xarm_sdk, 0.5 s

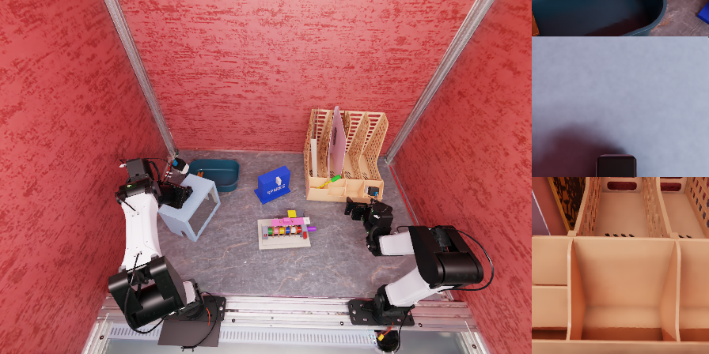R 388 -306 99, 94 -5 -33, -5 -100 1, 89. L 312 359 224, 60 -27 -75, -37 -93 5, 16. Camera -135 86 872, 63 0 -77, 2 -100 2
right.set_servo_cartesian([387.7, -306.4, 99.4, 177.6, -70.8, -0.6])
right.set_gripper_position(850)
left.set_servo_cartesian([312.0, 358.8, 223.9, 176.3, -40.8, -19.0])
left.set_gripper_position(153)

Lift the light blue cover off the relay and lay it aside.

right.set_servo_cartesian([387.8, -306.3, 99.5, 177.6, -70.8, -0.6])
left.set_servo_cartesian([314.1, 378.4, 192.9, 181.5, -44.6, -18.7])
left.set_gripper_position(0)
